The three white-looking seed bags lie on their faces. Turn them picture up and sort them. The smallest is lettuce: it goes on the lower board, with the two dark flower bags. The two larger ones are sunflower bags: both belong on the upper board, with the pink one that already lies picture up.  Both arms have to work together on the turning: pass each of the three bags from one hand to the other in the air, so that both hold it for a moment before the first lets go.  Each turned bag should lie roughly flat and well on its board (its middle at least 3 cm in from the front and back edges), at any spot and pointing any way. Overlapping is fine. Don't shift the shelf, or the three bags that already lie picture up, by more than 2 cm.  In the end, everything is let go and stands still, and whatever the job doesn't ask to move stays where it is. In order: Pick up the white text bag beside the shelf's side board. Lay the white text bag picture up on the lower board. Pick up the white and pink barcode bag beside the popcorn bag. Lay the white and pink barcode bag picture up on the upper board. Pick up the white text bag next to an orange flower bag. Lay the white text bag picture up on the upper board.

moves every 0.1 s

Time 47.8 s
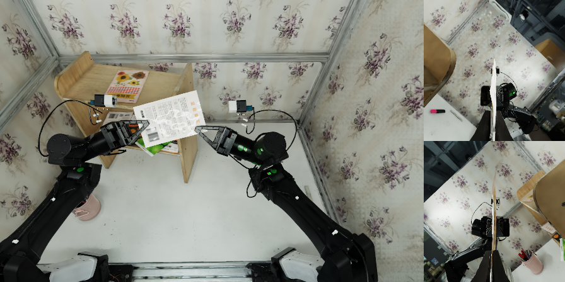C550 R490607351408471526499568573001 L459604354591470529501432426004

R500500503
R500500502
hold
hold
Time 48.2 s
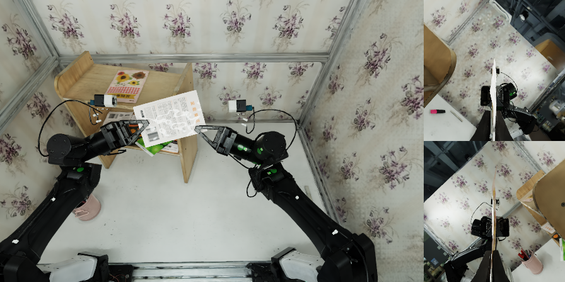C550 R490607351408472526499568573001 L459604354591470529501432426004

hold
L500500499500501500540
L500500499500501500540
L500500499501501500540
R501498498 L500499500501500500521
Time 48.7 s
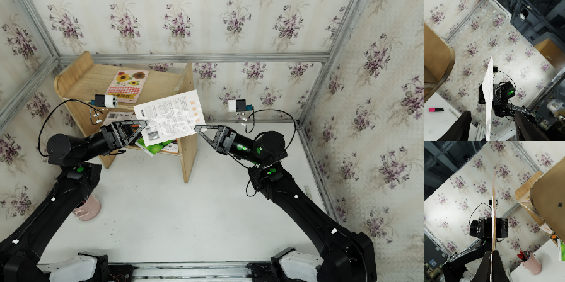C550 R490607352408472527500569573001 L459604353592471528500432427053

R501498498 L499499501501499500514
R501498498
R501498498
R501498498
R501498498
R501499498 L492502499
R500499498 L485505497
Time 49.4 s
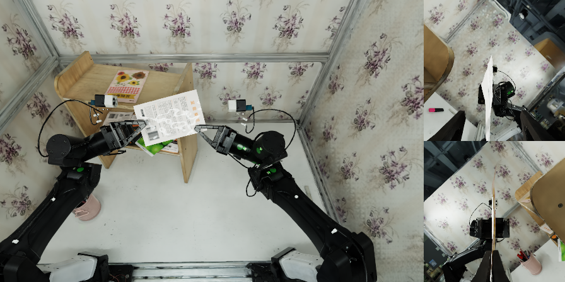C550 R490607352408472527500569573001 L459604353591471528500432427062

R500499498 L474513494499498500500
R500499498 L466520492496496500500
R501499498 L475515490497498500500
R496495499505504499500 L478517491495496500500
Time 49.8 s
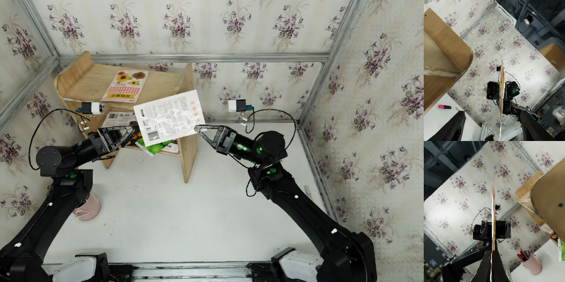C550 R490607352408472527500568573001 L449609353589471534505430429062

R492490500510508498500 L478522494492493500500
R491489500512509498500 L477525498491492500500
R489488503515513496500 L476529503488489499500
R489489507517516495500 L475533508485486498500
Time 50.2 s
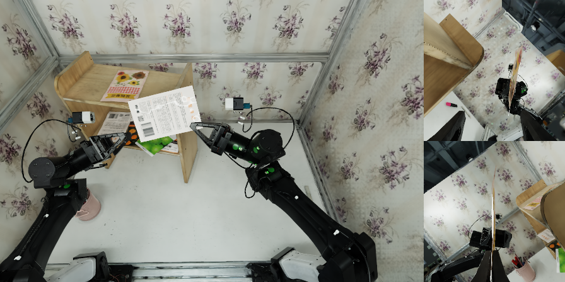C550 R487603351409470528504561579001 L443614352586473543511427433062

R486488508518518494500 L472538512482483497505
R486488510519520493500 L470537515482481496505
R485492513519521491500 L469535518482480495500
R484496516518522490500 L468536520481479494500
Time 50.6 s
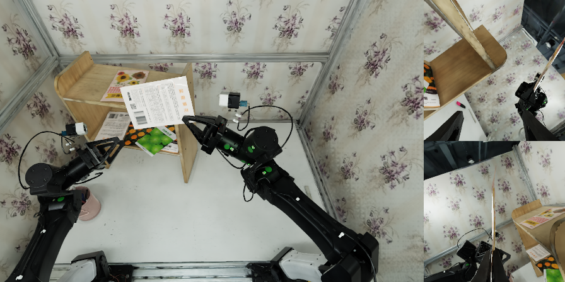C550 R483595349412466534518542589001 L435623354577478560518418446066

R482499518517523488500 L467534520481478494500
R482501518516523487500 L467532520482477493500
R483501517516523486500 L466531519482477493505
R484502517517523486500 L466532519482477492505
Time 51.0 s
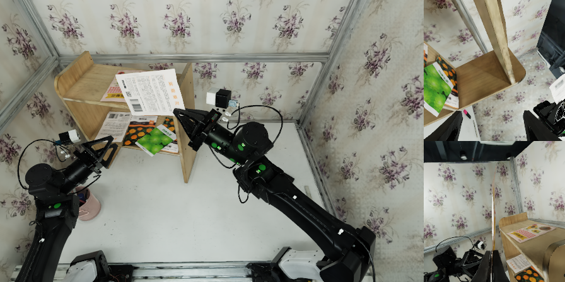C550 R478590351417465544539520590001 L426630359560486579522408466069

R483503517516522485500 L465533517483477492500
R483505517516522484500 L465533516483477492500
R483506517515522483500 L465533514484477491500
R483507516515522483500 L465531513484477491500
